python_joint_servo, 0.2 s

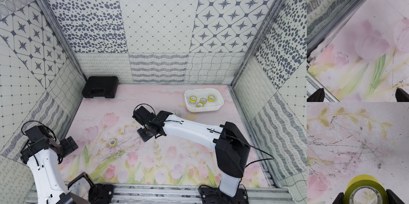R joints 55 106 84 -43 9 14, 264 56 122, 34 28 -90, 65 -76 1, 47. L joints 43 49 41 -58 0 1, 146 443 132, 30 29 -91, 69 -73 0, 93. Camera -91 -11 805, 63 4 -77, 3 -100 -3
right.servo_j([0.968, 1.849, 1.467, -0.751, 0.151, 0.240])
right.gripper.move(0.047)
left.servo_j([0.752, 0.848, 0.722, -1.009, -0.001, 0.009])
left.gripper.move(0.093)

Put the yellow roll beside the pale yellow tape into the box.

right.servo_j([0.774, 1.734, 1.362, -0.773, 0.090, 0.145])
right.gripper.move(0.028)
